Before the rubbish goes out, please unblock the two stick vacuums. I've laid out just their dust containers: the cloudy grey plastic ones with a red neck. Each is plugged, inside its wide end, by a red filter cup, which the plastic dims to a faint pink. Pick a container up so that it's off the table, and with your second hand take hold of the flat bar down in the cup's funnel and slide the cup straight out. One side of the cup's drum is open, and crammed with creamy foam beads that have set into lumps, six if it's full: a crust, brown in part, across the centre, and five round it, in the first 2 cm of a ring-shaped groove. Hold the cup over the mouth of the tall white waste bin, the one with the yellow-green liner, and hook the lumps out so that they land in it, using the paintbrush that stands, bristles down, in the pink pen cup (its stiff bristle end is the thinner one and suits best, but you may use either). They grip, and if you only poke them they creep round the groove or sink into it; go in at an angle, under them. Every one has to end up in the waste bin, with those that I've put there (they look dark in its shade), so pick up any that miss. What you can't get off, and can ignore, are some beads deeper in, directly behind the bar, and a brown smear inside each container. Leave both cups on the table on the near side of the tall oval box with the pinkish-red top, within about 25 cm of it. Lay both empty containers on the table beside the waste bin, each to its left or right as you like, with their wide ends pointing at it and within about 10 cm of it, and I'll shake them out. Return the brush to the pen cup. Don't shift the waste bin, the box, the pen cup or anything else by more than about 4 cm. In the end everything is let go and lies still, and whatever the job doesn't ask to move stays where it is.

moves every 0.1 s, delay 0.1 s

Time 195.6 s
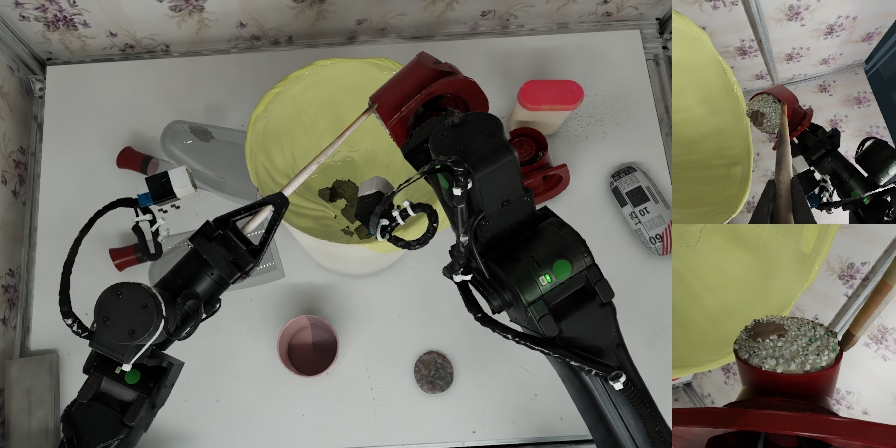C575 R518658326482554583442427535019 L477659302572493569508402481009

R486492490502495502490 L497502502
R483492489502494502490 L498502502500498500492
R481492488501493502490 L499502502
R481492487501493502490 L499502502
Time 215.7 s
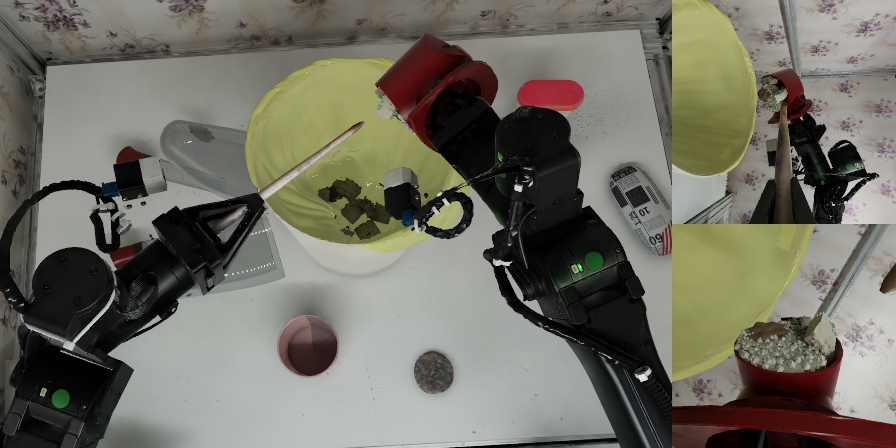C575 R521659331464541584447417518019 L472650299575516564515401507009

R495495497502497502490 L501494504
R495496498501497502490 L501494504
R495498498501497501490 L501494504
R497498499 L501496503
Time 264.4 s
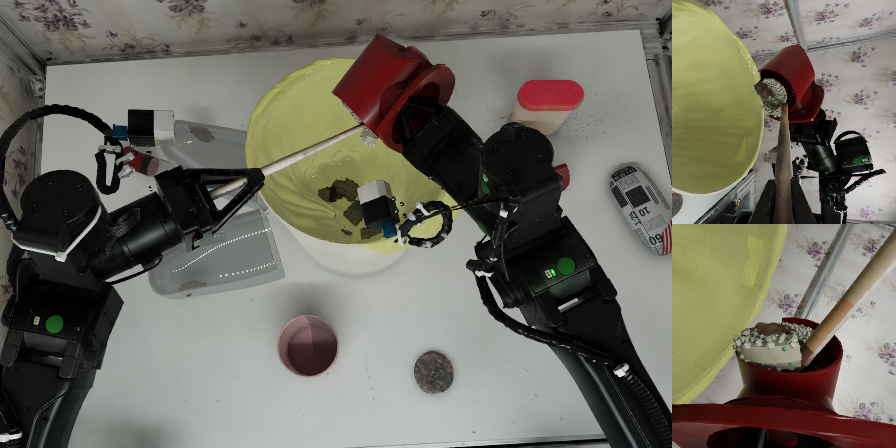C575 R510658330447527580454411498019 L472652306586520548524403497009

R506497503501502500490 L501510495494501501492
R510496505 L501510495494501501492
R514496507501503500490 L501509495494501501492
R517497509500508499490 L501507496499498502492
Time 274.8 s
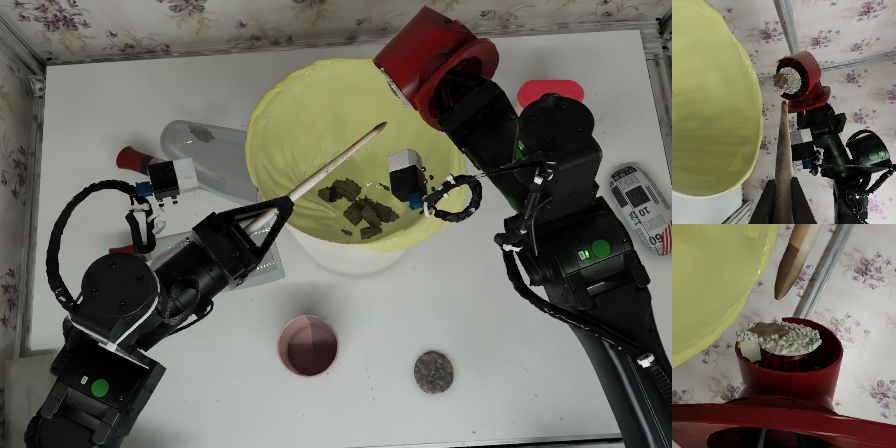C575 R521654336457532585454412509019 L479655299574515565524403495009

R498517501489503491490 L502504506504494513492
R498513502492502493490 L502504506503495511492
R498509503494501493490 L502500506503495509492
R497507503495501494490 L503498504503496508492
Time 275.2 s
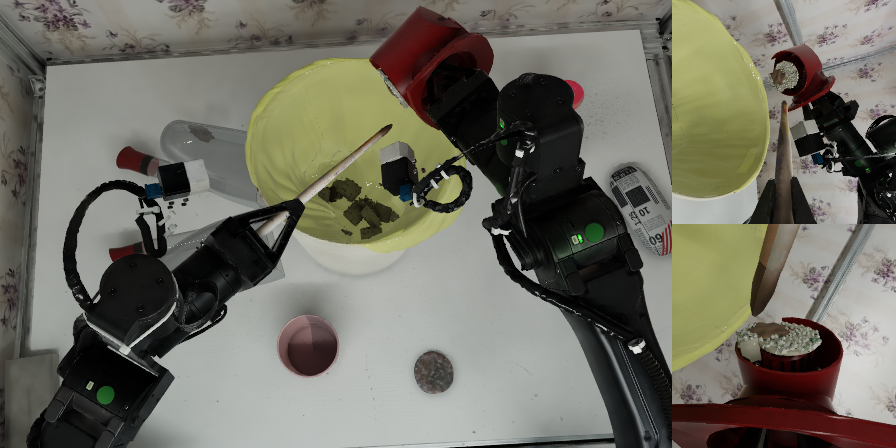C575 R520655337461540583449416518019 L482655299571520567534406492009

R496506503496501494490 L503497504504496508492
R496507501496500495490 L501498505503496507492
R497509500497500495490 L498500506502496505492
R498508500497500496490 L497500507502496504492
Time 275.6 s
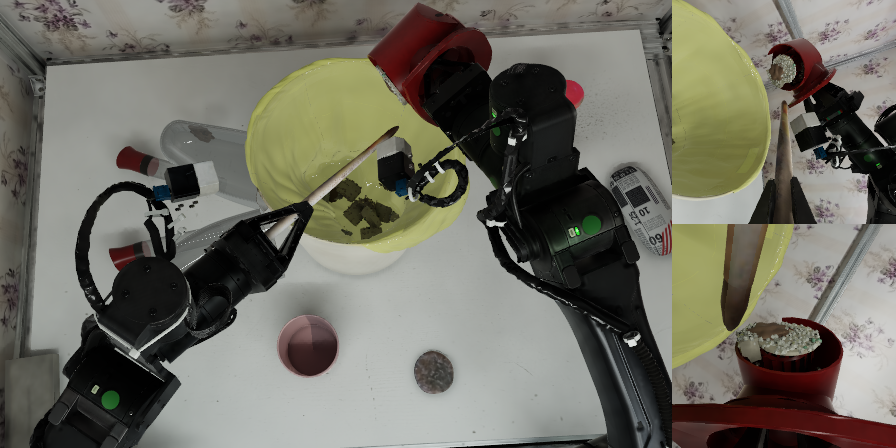C575 R519655338463543582448417520019 L484654298570522568539408490009

R498508501498500496490 L497500507501497503492
R497507501498499497490 L497499506501497503492
R498505501 L498499506501497503492
R499503501 L498499505501498502492
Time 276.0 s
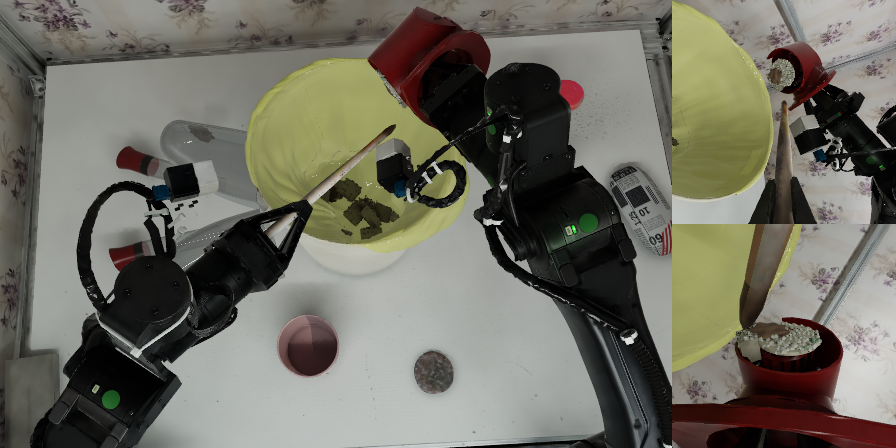C575 R519656338464545582446419521019 L483655299569523569540409491009

L498499503
hold
hold
hold
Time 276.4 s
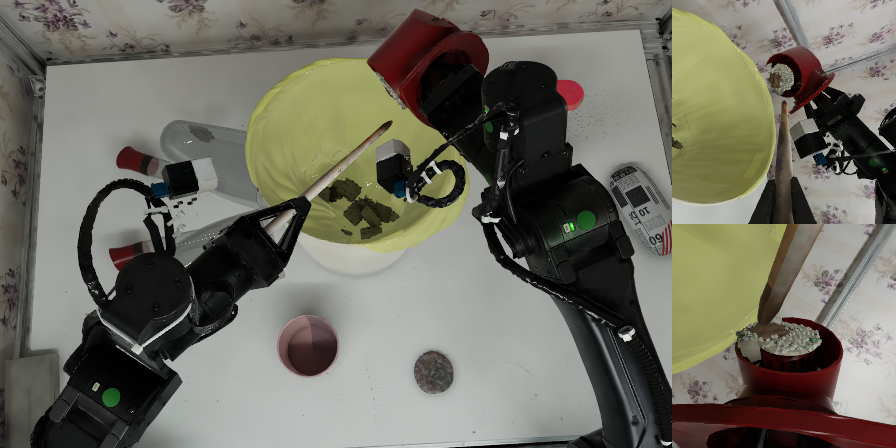C575 R519657338464546581445420522019 L483655299567524570542410491009

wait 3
R498500499 L499500501500499500492
R497500499 L498500502501498500492
R493500497500499500490 L498500503
R490500496500498500490 L498499503
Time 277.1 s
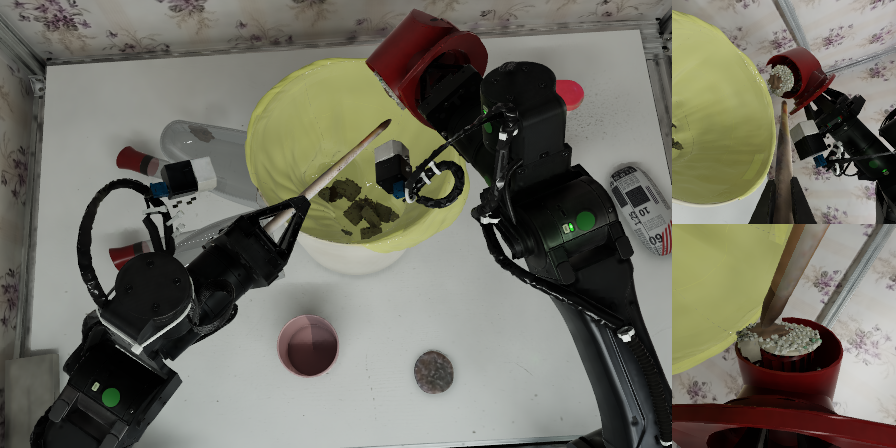C575 R518657338464546581444420521019 L483654300567524570542410491009

R488500495500497500490 L498499502
R487500495 L499498502501498500492
R486500494500497500490 L499498502
R485500494500497500490 L498497502
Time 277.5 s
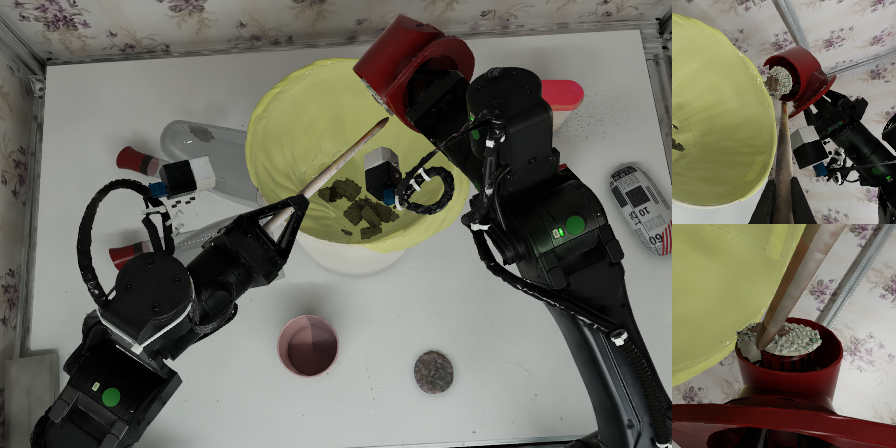C575 R514657336462546580444420519019 L482655300566524571542410491009

R485501493500497500490 L497498503501498500492
R485501493500497500490 L497499503501497500492
R484501493500496500490 L497501503
R483501492500496500490 L496502503500497501492
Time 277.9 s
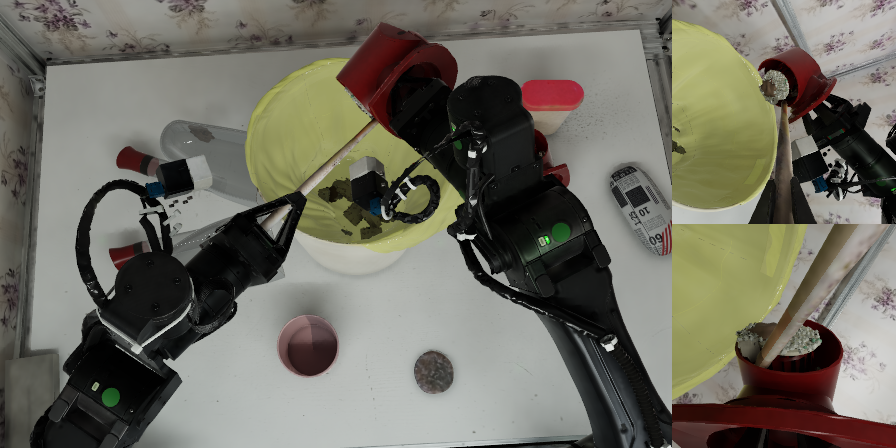C575 R509657334459546579443420517019 L482654301564524573543410491009

R485501493500496500490 L496503503500497501492
R486501493500497500490 L496504502500497501492
R490501495 L496505502499497502492
R493501497500498500490 L496507502498497502492
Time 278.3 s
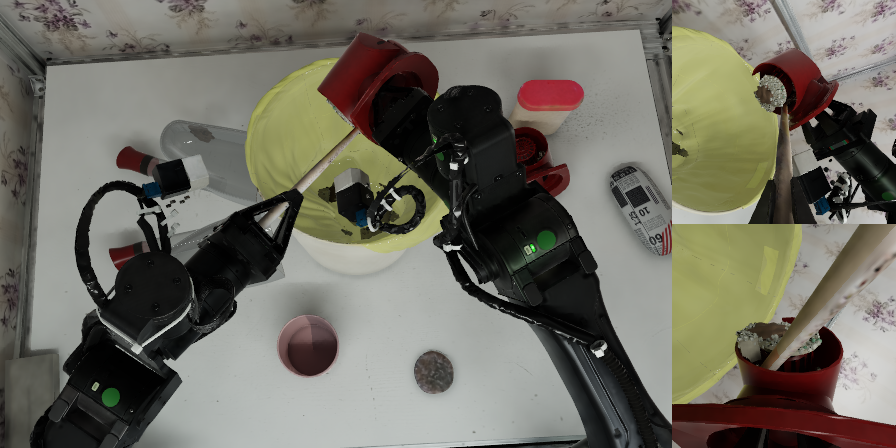C575 R504657331456546577442420515019 L481654301562524574544410492009

R497501499 L496508501498498502492
R500501500 L497507501498498502492
R501501501 L497507500498498502492
R502501501 L497507500498498502492
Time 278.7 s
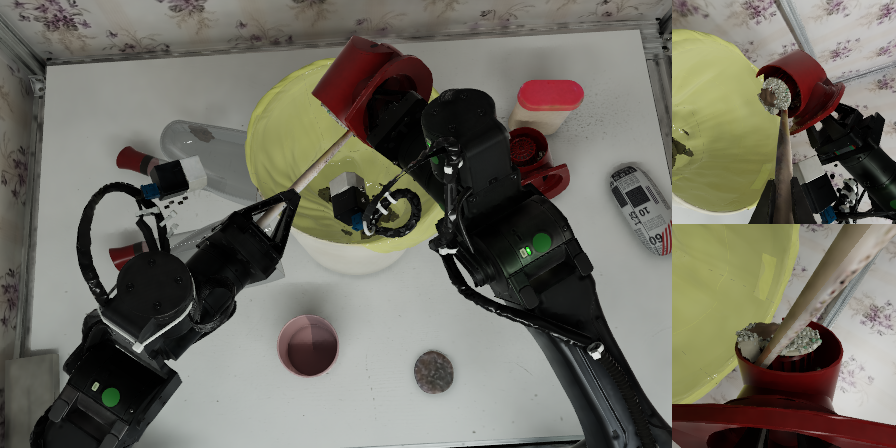C575 R503657331455546577442420514019 L480656302561526575545411494009

R503501502500501501490 L497507500
R504501502 L497507501498498502492
R505501503 L496507501498498502492
R506501503 L496508501498498502492
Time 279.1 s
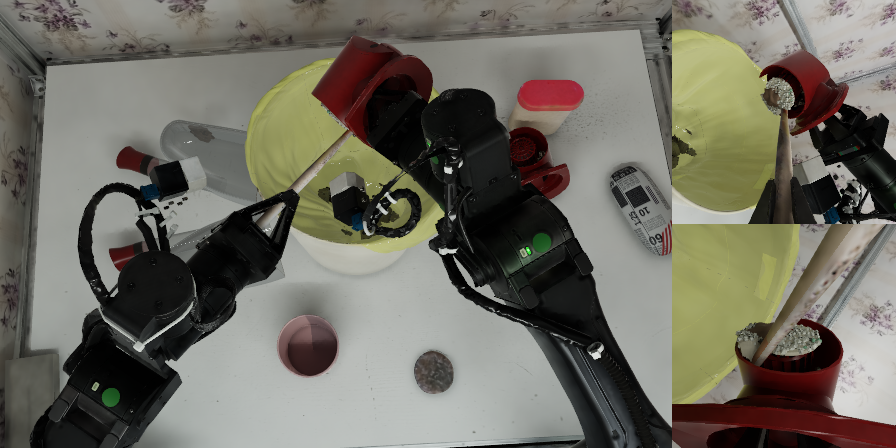C575 R503657331455546577442420514019 L480656302560527575546411495009

R506501503 L496508501497498502492
R507501504500502501490 L497509500497498502492
R509501505 L497509500497498502492
R510501505 L497508500498499502492
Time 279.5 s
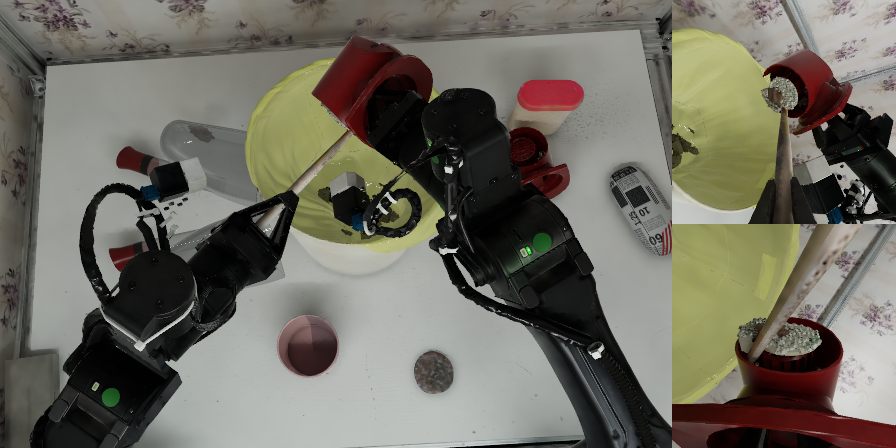C575 R503657331455546577442420514019 L480657302560528575546411496009

R512501506500503501490 L496508500497498502492
R514501507500504500490 L497509500497499502492
R516501508500504500490 L498509499497499502492
R519500510500505500490 L498509499497500502492
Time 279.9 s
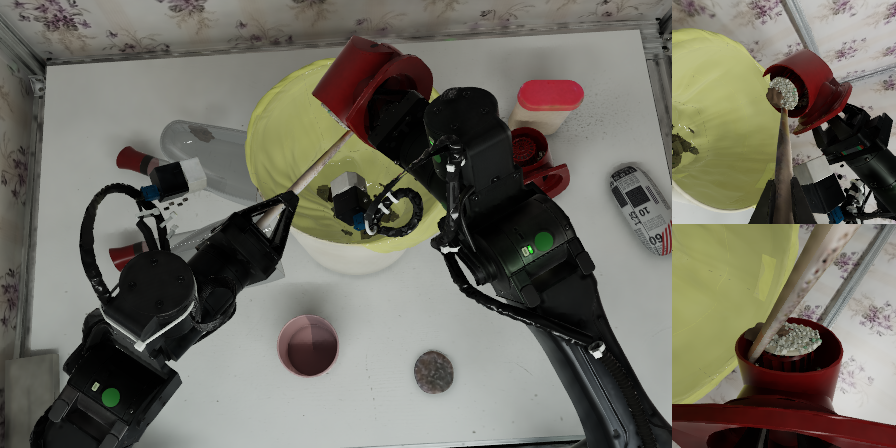C575 R504657331455546576442420514019 L480657302560528575547412496009

R523500511500506500490 L500508498497501502492
R522500511500506500490 L502504497
R517497509502502504490 L501496496499503494492
R514494509504499508490 L498489496499504488492
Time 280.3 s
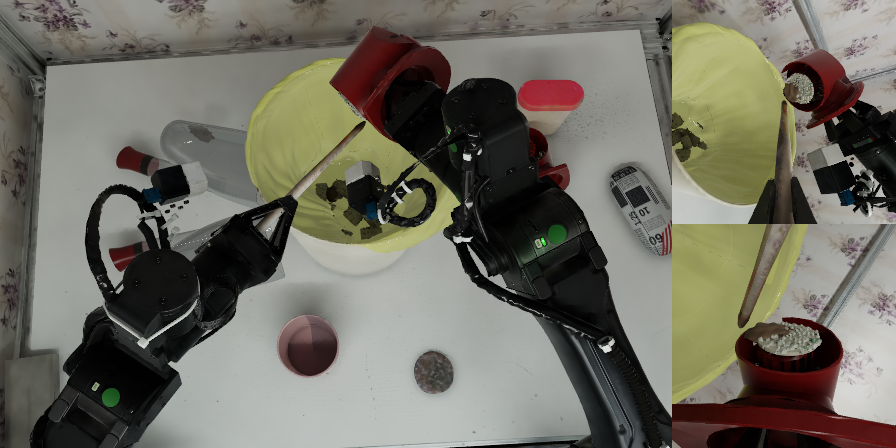C575 R509657334458546578443420517019 L479660301559532574549413500009

R513495507505496511490 L495483495499505483492
R512492501506494512490 L493480495500504481492
R508482495507495511490 L497479493501504483492
R506474491509495511490 L501479493502504485492
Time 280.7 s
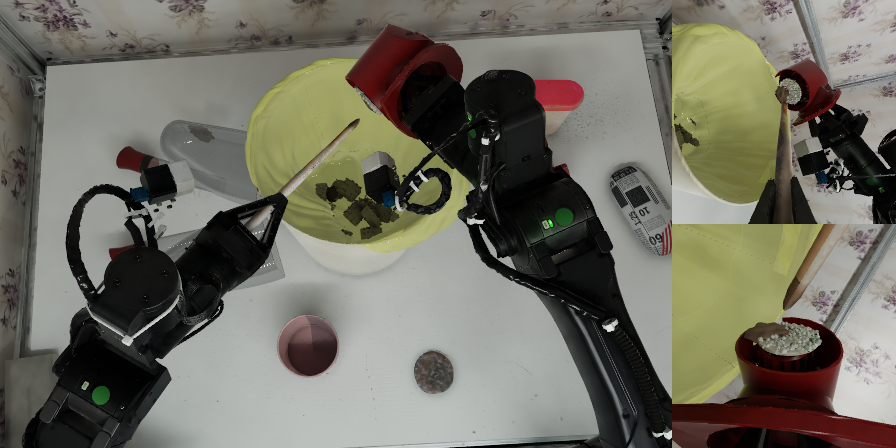C575 R513663338456546577446418518019 L476659302561529574540408502009

R505473490508496510490 L503482494502504487492
R508481490506496509490 L502484495501504489492
R511485493505497508490 L501485495501503489492
R511490493504498507490 L500484495502503489492
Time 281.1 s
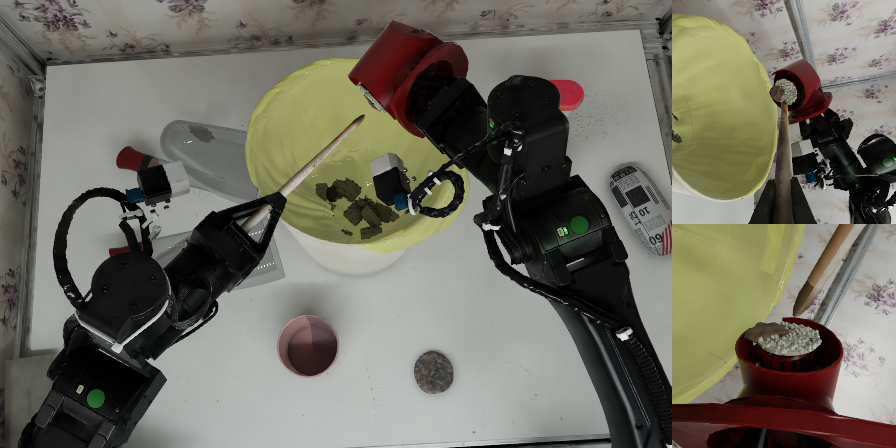C575 R515661337450540577451414513019 L477656301565524572532405502009

R509489493504498507490 L500484495502503490492
R506487492504498506490 L500486495502503492492
R504483492504498505490 L501488495503502493492
R504482492504499505490 L501489495503502494492
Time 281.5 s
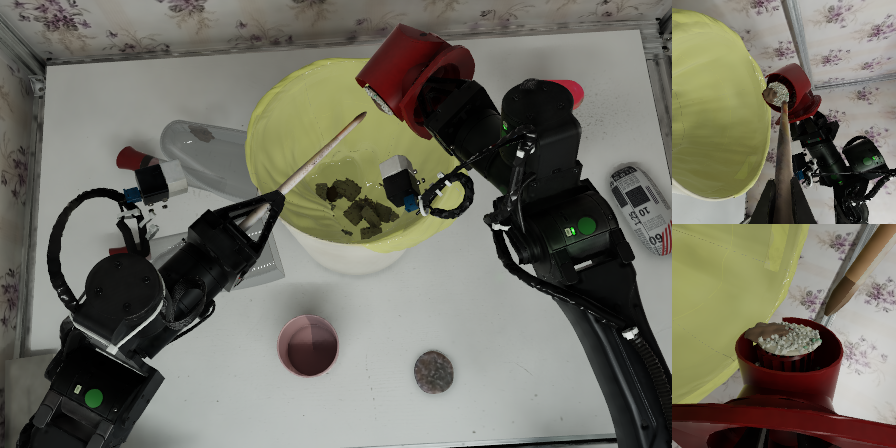C575 R516662337448538577453413512019 L476655301566521572527404503009

R504484493504499504490 L500489495503502495492
R504484493503500504490 L500490495503502495492
R504486494503500503490 L500491496503502496492
R502491496 L500494498502501497492
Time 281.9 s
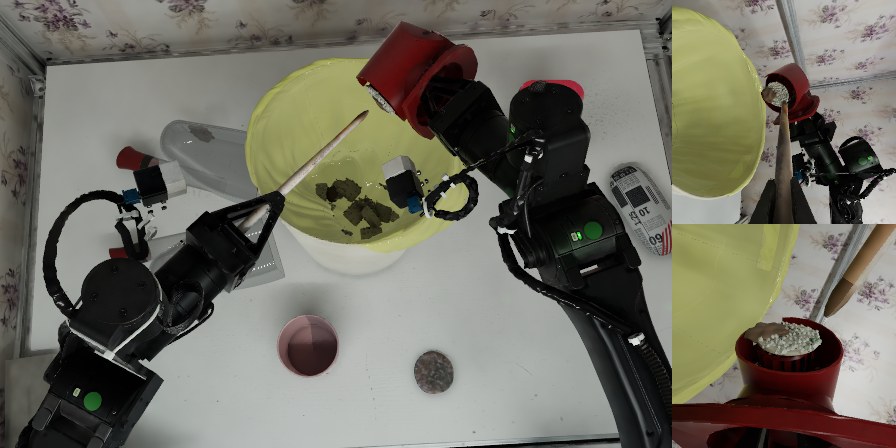C575 R517659336447535577455411510019 L477653300567518572525403501009

L500497500
R500505501
R500507502 L500502500
R500506502 L500502500
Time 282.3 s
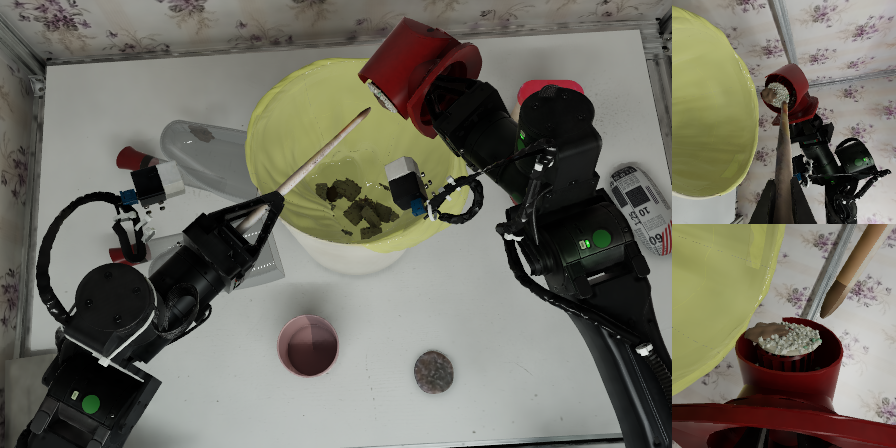C575 R517657335446533578457410508019 L477651300568515571522402499009

R500504502
R500504502
R500504502
R500503502
R500503502
R500503502
R495504499499499500490 L499500501
R489504497499497500490 L499499502501499500492
R483504495499496499490 L498498503
R479504493499495499490 L498498503501498500492
R476504491499494499490 L497498503
R478504492499495499490 L497498503501498500492
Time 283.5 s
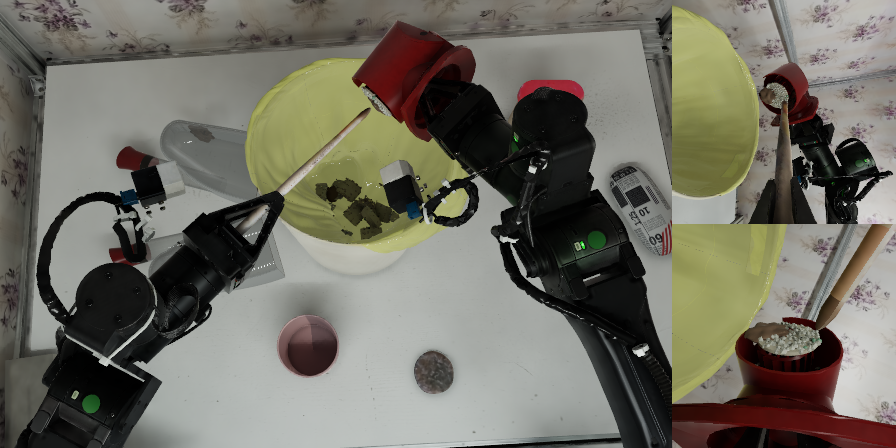C575 R515657334445533576457410507019 L477651300568515572522402499009

R483504494499496499490 L497499503501498501492
R486504495499497499490 L497500504
R488504496499497499490 L497501504500497501492
R489504497 L496502503499497501492
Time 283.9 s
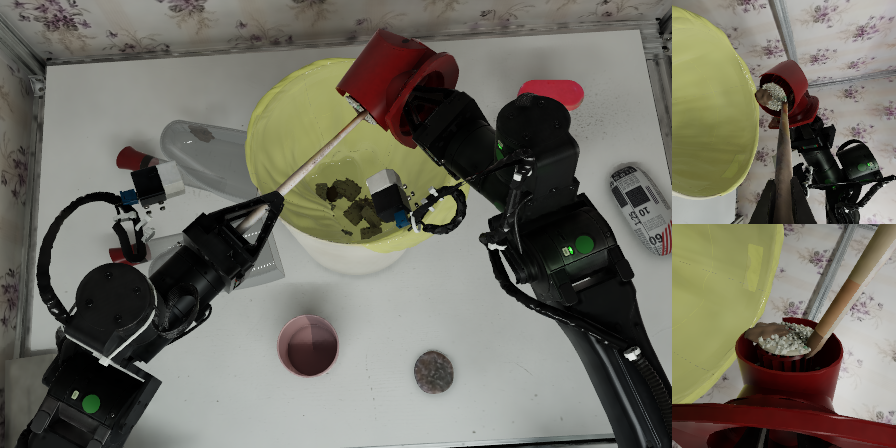C575 R511657332442533575456410506019 L477651300568515572522403499009

R490504497 L496504503499497502492
R490504497 L496505503498497502492
R490503497 L496507502497497502492
R491503497 L497508502497498503492
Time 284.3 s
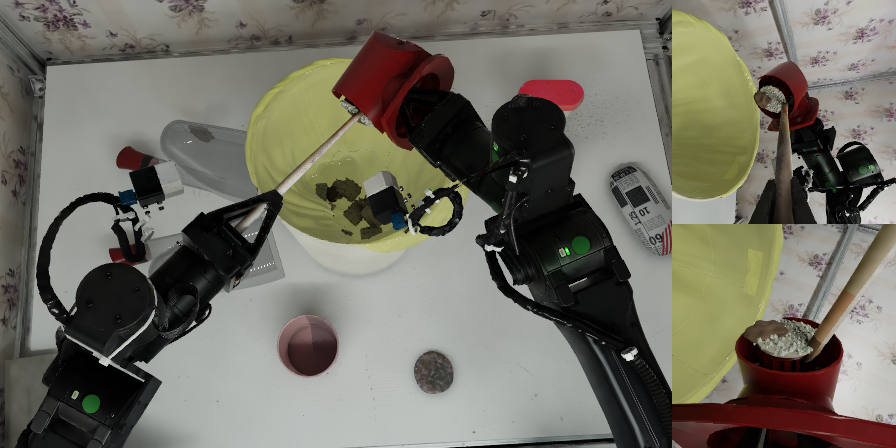C575 R510657331442533574456410506019 L476652300567515572522403500009

R491503497499498500490 L496510502496498503492
R490502496 L496512502496498504492
R490502496 L496514502495497504492
R489502496500497500490 L495516502494497505492
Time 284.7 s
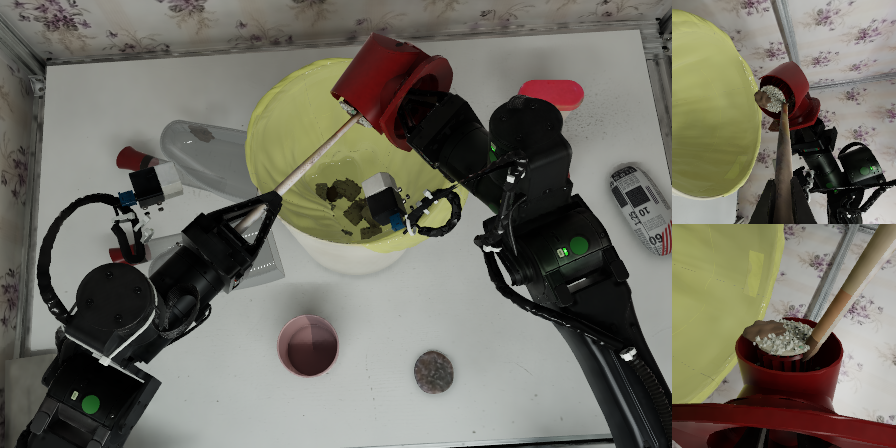C575 R510658331442534574456410506019 L476652300567516572523403501009

R491502497 L495516501494497505492
R493501498 L496515501494498504492
R499501500500499500490 L497512500495499503492
R502501502500500500490 L498509500496499503492
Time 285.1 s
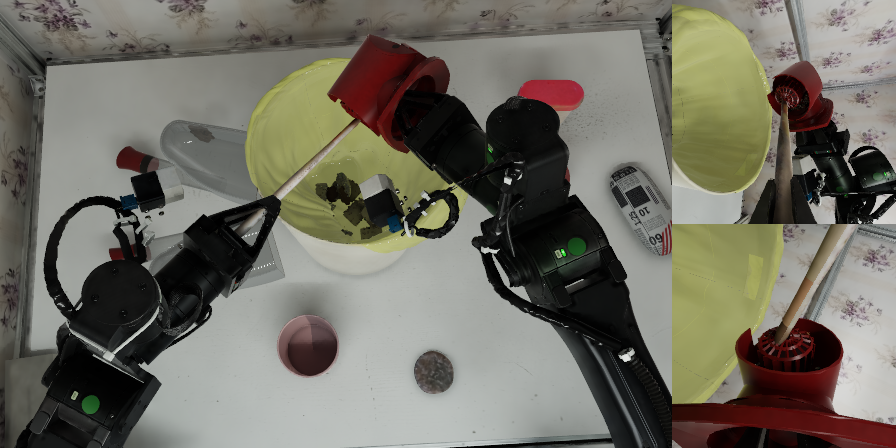C575 R509658331441534574456410506019 L475656300566522572526404506009

R504501503 L499508500497499503492
R505501503500501500490 L499507500497500502492
R507501504 L499505500
R507501504500501500490 L500505500
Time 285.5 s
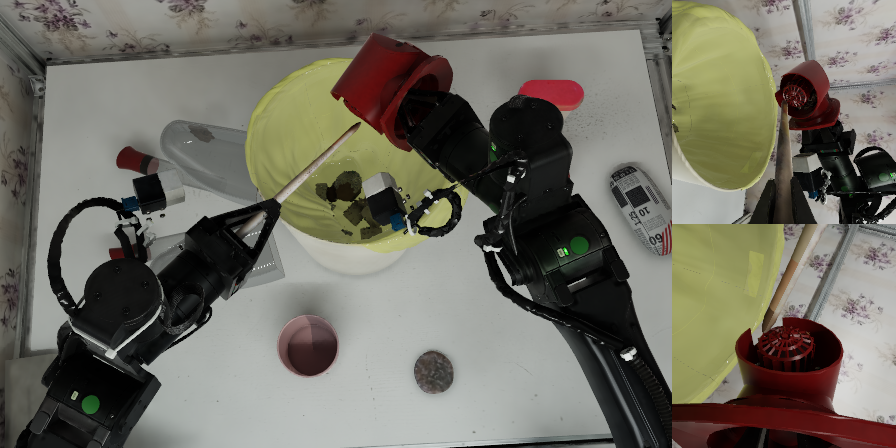C575 R510658331442534574456410506019 L475657300565524572527404508009

R507501504500501500490 L500505500
R504501503 L499505500
R501501502 L499505500
R498501500 L500505500
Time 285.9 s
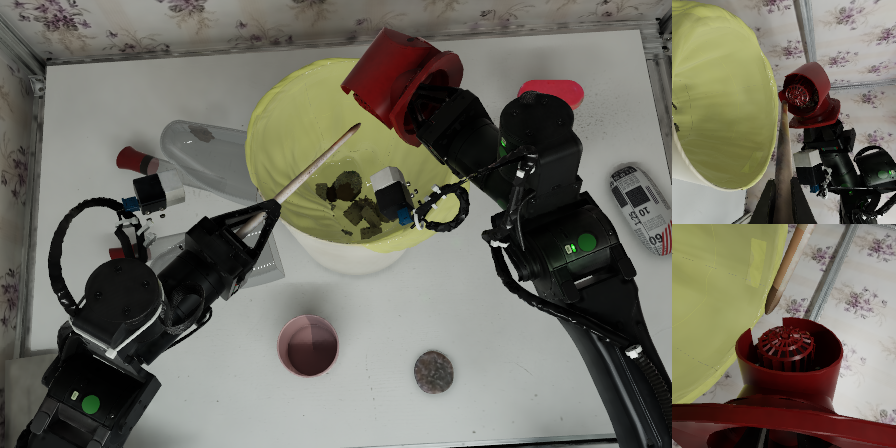C575 R513658333443534575456410507019 L475658300565525572527404508009

R498501500 L500504500
R498501500 L499503500
R498501500 L500503500
R498501500 L500503500
R498501501
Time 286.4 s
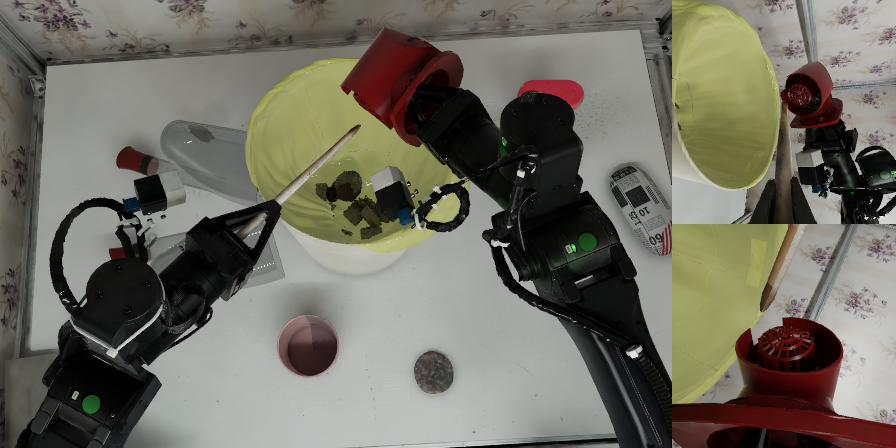C575 R512658333443534575456410507019 L475658299565525572527404509009

R499501501
R499501501
hold
hold
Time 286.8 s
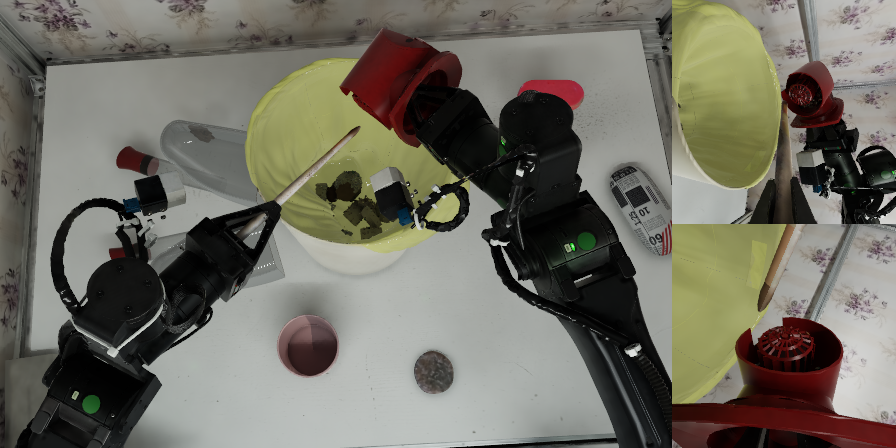C575 R512658333443534575456410507019 L475659299565526571528404510009

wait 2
R502494496499506506490
R505489492497511512490
R511485485495515518490
R516475477496517521490
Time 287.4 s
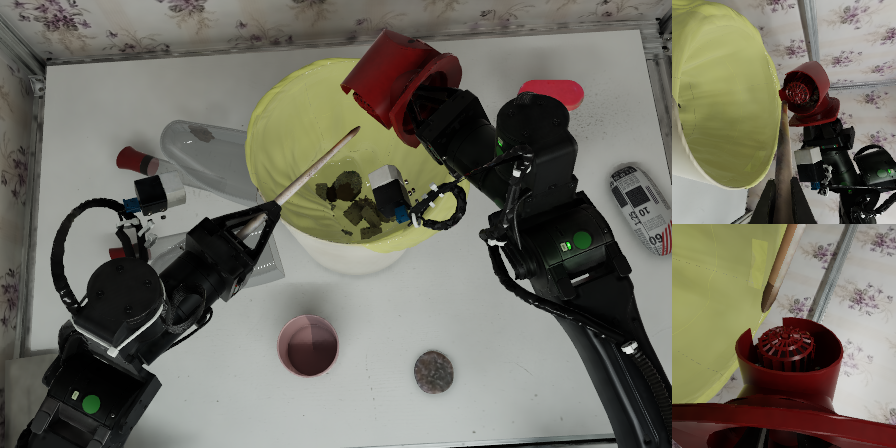C575 R513660333445535576460409513019 L475659299565526571528404510009

R523466473498519523490 L493495489500502500492
R528462474500520524490 L486490479501503499492
R534469478499520523490 L492477473503503498492
R537479482498520522490 L504466471506503496492
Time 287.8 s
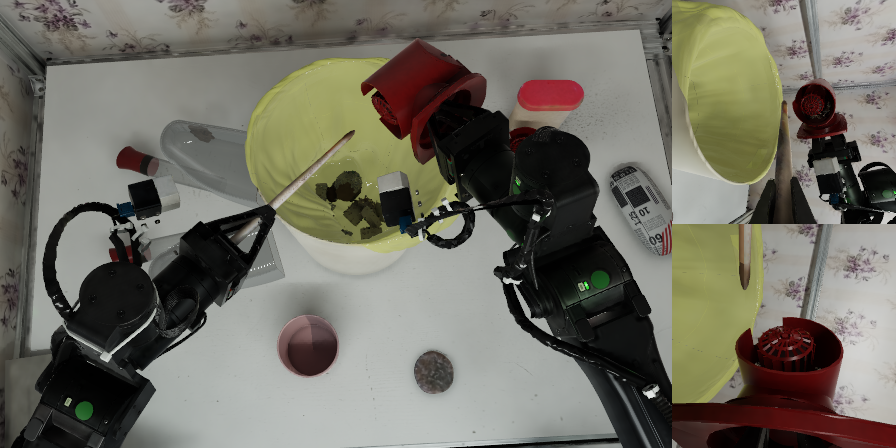C575 R519655327451529582480405522019 L473658297565526572528404510009

R531485488498516517490 L511470479505502497492
R533489490499516516490 L515476476501502500492
R535489490500516516490 L513482471497499504492
R535491489500516516490 L512485469495499505492
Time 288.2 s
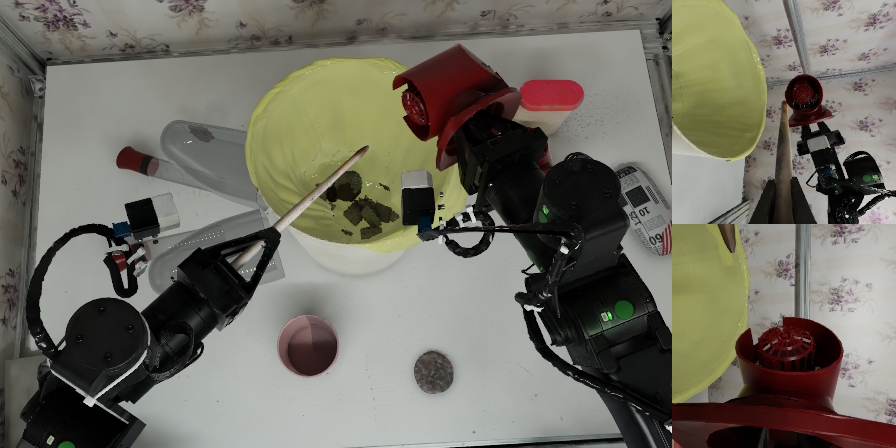C575 R527654324459526588498404528019 L477650289568523569527404504009

R535489488502516516490 L505489465494498507492
R534488488503516516490 L496496465493496510492
R534491488503516516490 L492500462492496512492
R535494489503517517490 L486504460493496514492
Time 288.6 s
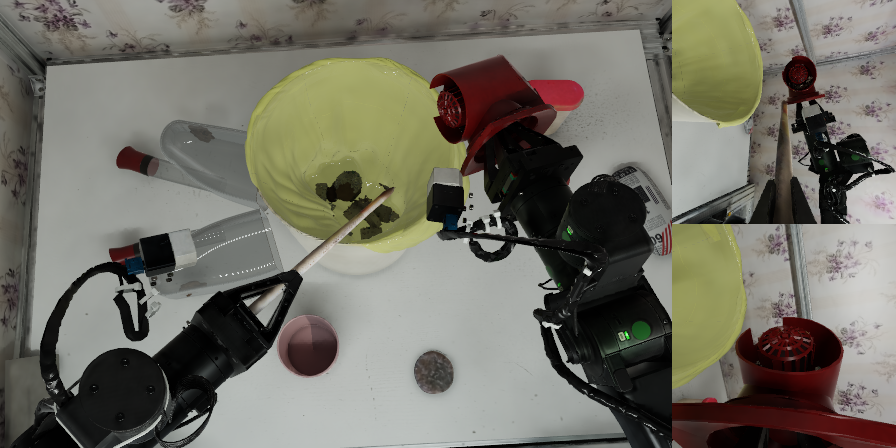C575 R536656322469525592514406530019 L482645276569530566534406506009

R535497489504517518490 L479509461493494515492
R532498489505516517490 L476514465493493516492
R533502488506517519490 L476522469493492516492
R533505487507518520490 L477529473492491517492
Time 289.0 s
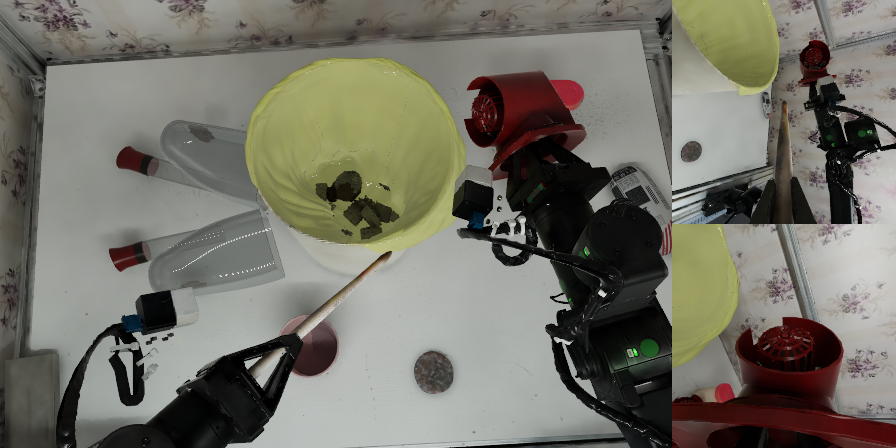C575 R544660320479522595530409528019 L481646262566542562547412510009

R528501488507515517490 L481528483494490514492
R526502489508515518490 L484532489494490514492
R525502489509515519490 L488536493494489514492
R524505488509514518490 L491537493494490514492
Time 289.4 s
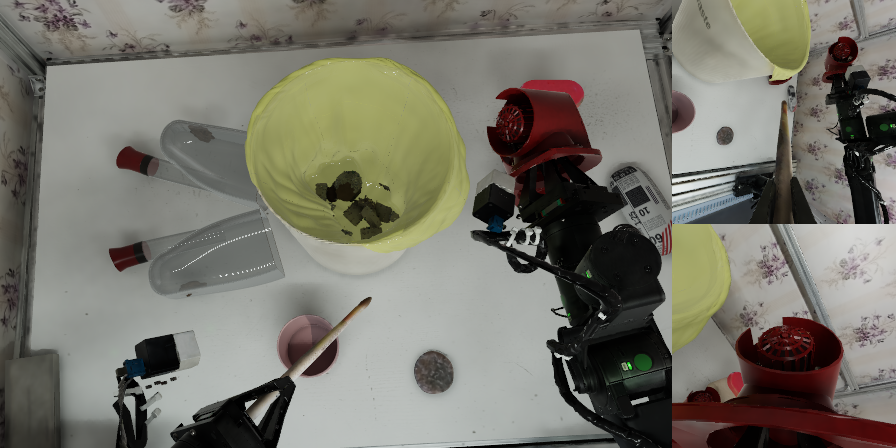C575 R551667317488520597546414523019 L479654253557555561558421516009

R524510487509515519490 L491544492492491517492
R524512486510515521490 L487546493492491519492
R522508487509514519490 L487541496493491517492
R522509486509514520490 L482540495493491518492
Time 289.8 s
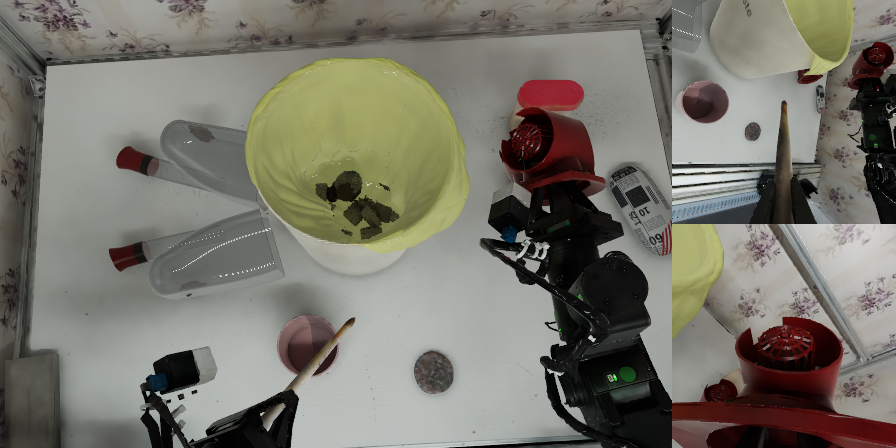C575 R557679314498518598562423516019 L478668250543569558570434526009

R523510486510516521490 L478539494493491519492
R520508487509514518490 L480533495494492517492
R520511487508514519490 L483538496496493515492
R519512487509514521490 L487542498497493512492
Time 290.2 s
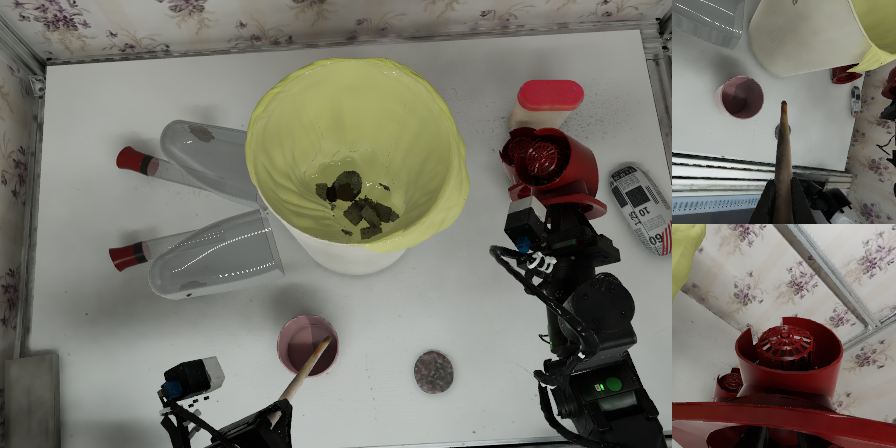C575 R561688311506517598574433507019 L475678248530578554577447534009

R517509488508513519490 L489536499498494509492
R517512489507514519490 L495533503498496507492
R517511490508514520490 L501531507498497506492
R516510491507513518490 L502530507498499506492
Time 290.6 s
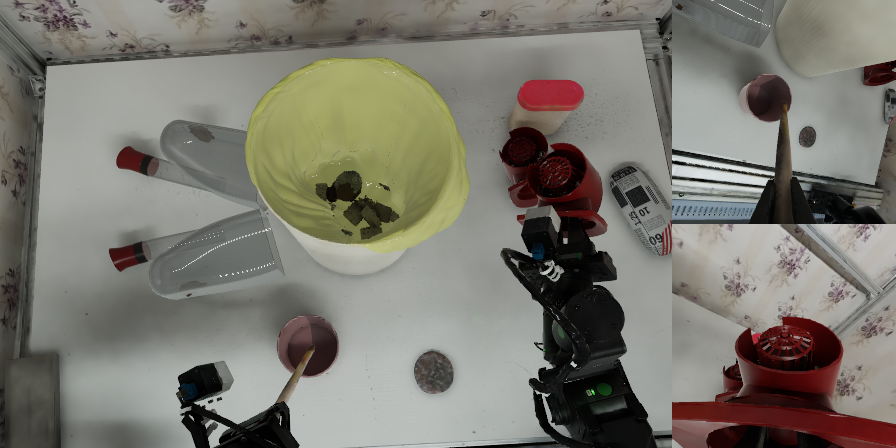C575 R565694309514517598583444498019 L474690247521583552581456538009

R515516492505514519490 L505534510497499507492
R515517493505515520490 L508537512497499508492
R513515494504513518490 L507534511497499508492
R512518494504514518490 L508536511496500509492
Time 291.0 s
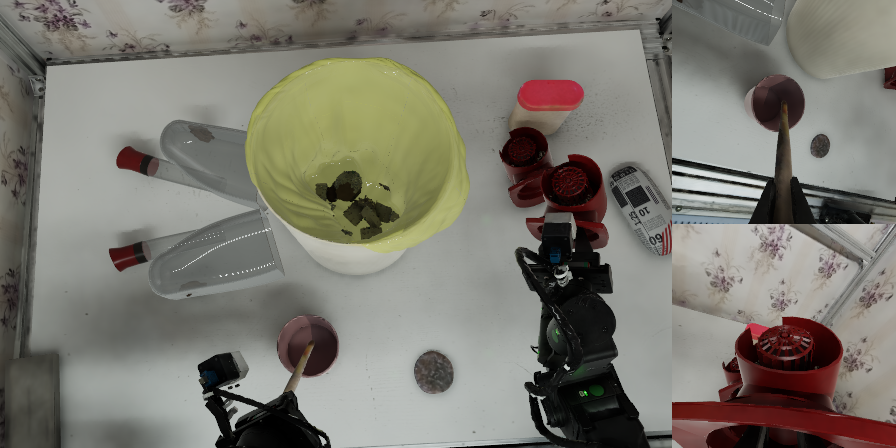C575 R568701307522519596590458488019 L475700250514585551583462540009

R512518496504515519490 L509536512496500509492
R510516496504513517490 L506533511496500508492
R511520497503515518490 L504532509496500509492
R512521497504517520490 L501530508496500509492
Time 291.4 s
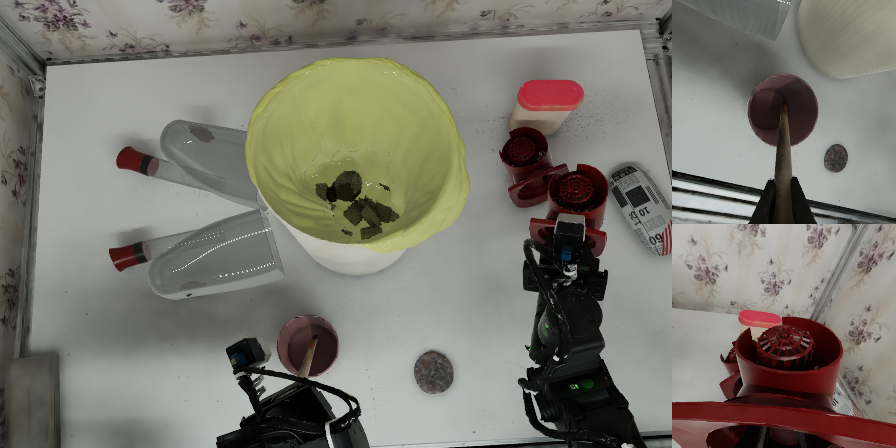C575 R571708307529524593594472478019 L478711254507588548586470542009

R513527500504520522490 L499526507497499509492
R513530501505522523490 L497525505497499509492
R510531503507519519490 L495516502497499506492
R508529505510517516490 L494509501498499505492
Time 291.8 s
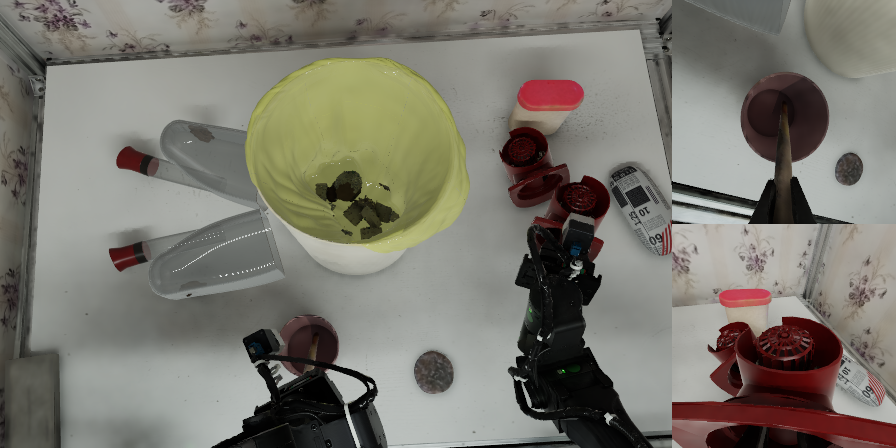C575 R573720307538533586593488464019 L480718257502589546587476543009

R506525504510512510490 L493505500498499504492
R504522500508509506490 L493505499498499504492
R504511498507506503490 L493505499498499504492
R503507499507505502490 L492505499498499504492
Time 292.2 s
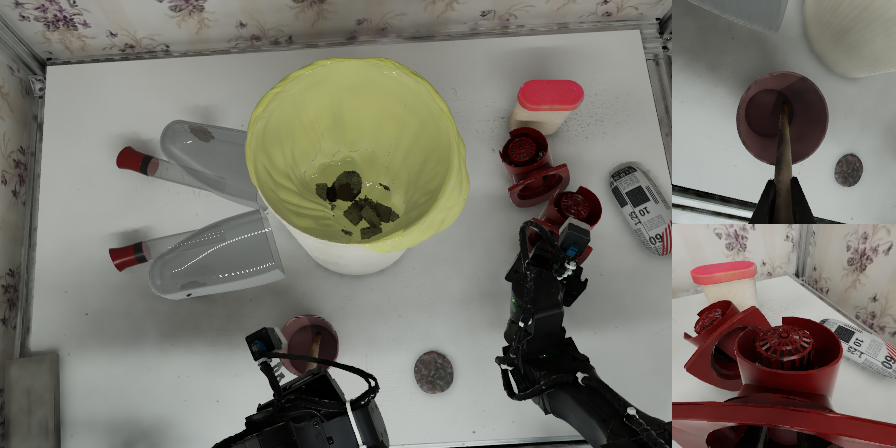C575 R574733309542536583590497456019 L480719257503589545587475543009

R503506499507504501490 L493505499499499504492
R503508498505504501490 L493504499499500504492
R504508496503504500490 L494503499499500503492
R503504496503504500490 L496502499
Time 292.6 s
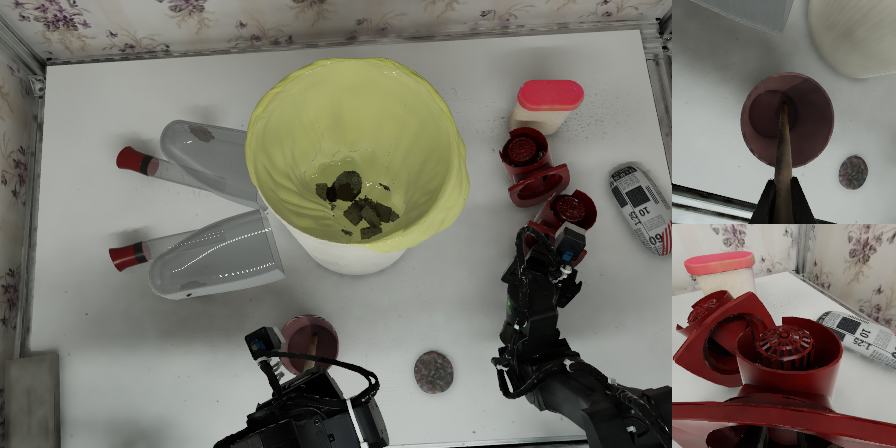C575 R574737309542535584589499455019 L479719257500590545587478544009

R503504496503504500490 L498501500
R504505494501504499490
R504506494501504499490
R504506494500504499490
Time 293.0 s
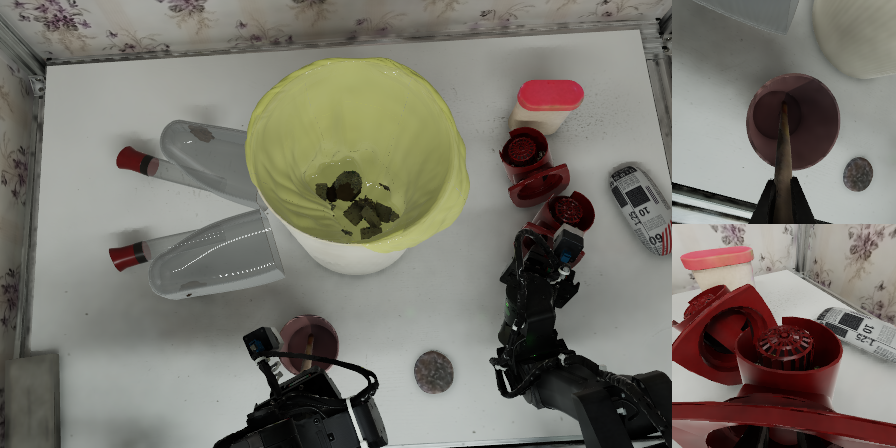C575 R574739309542534584589500455019 L478720257499590544587479544009

R504507494500504499490
R503504494500503499490
R503501494501503499490
R503500494500503499515 L500500500500500500528
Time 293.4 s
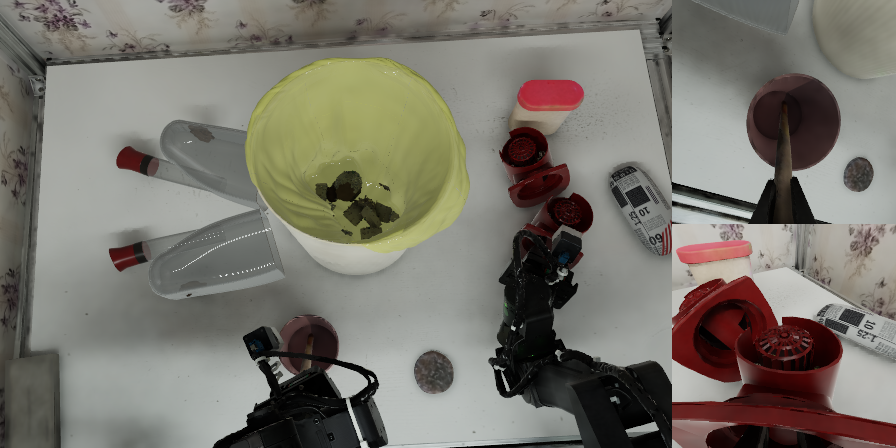C575 R574741309542535584589499455019 L478720257499590544587479544009

R503501494500503499515 L501499500500500500528
R503501495500503499513 L500500500500500500521
R503501495500503499500
R503502495499503499500
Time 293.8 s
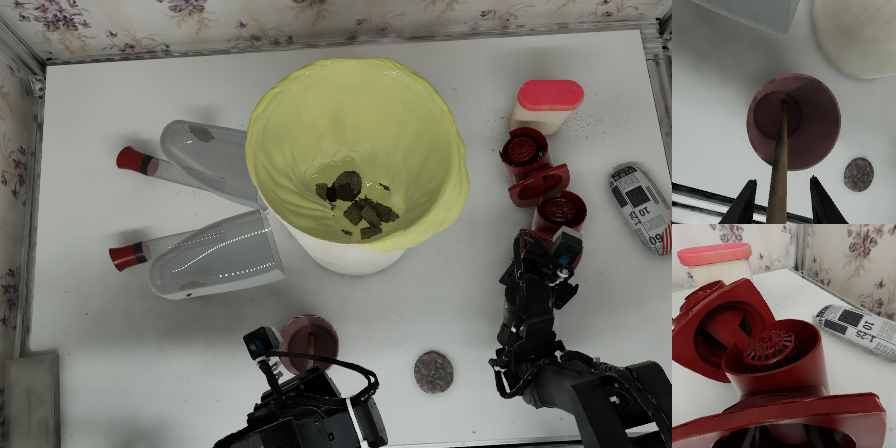C575 R574741309543534584589500454032 L478720257499590544587479544036

R502502496
R502502497
R501502498
R501502498
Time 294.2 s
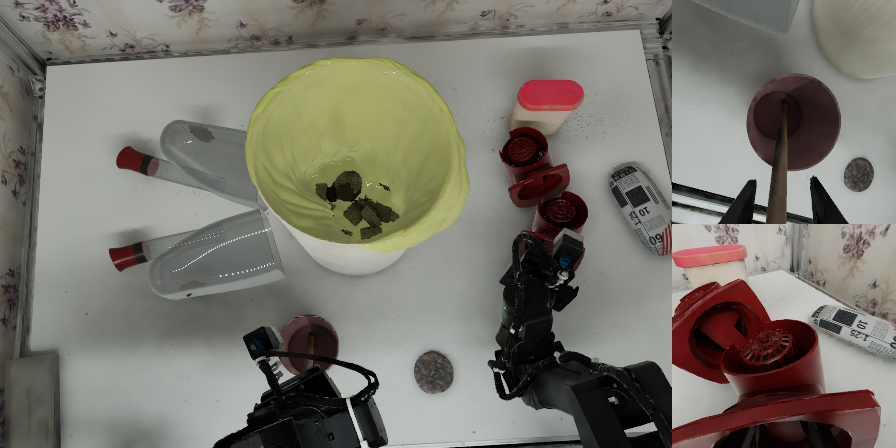C575 R575741308545533583588499452032 L478720257499590544587479544036

R500502499
hold
hold
hold
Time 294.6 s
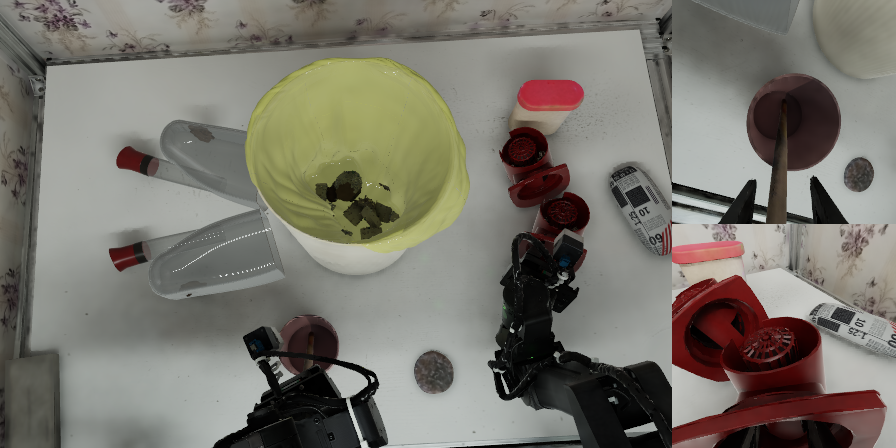C575 R575741308545534582588499452032 L478720257499590544587479544036

hold
hold
hold
R497497492500501500500 L496488493500499502500
R494496486 L493479487499498503500
